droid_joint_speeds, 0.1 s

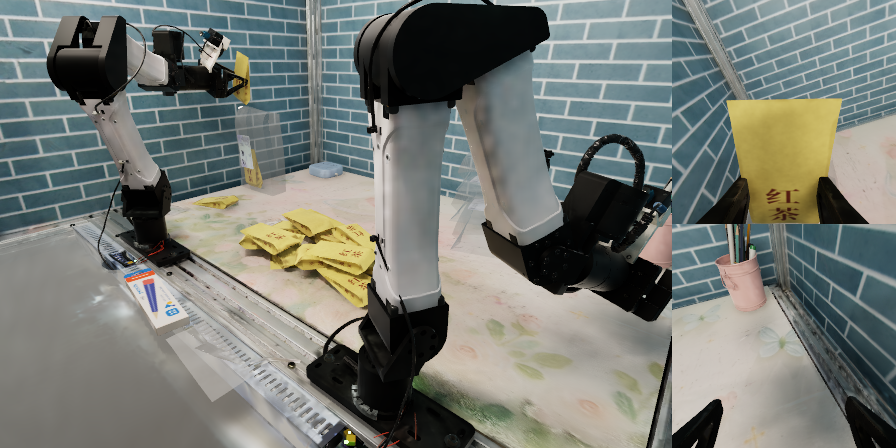R joints -32 86 22 42 -15 0, 347 -468 96, 89 -26 -37, -31 -95 -10, 92. L joints 42 66 47 16 46 20, 344 446 327, 100 -8 -4, -9 -95 -31, 49. Camera -292 -502 377, 67 63 -39, 68 -73 0

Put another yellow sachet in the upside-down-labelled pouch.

[0.00, 0.00, 0.00, 0.00, 0.00, 0.00, 0.00, -0.37, 0.44, 0.12, 0.30, -0.48, -0.49, 0.58]
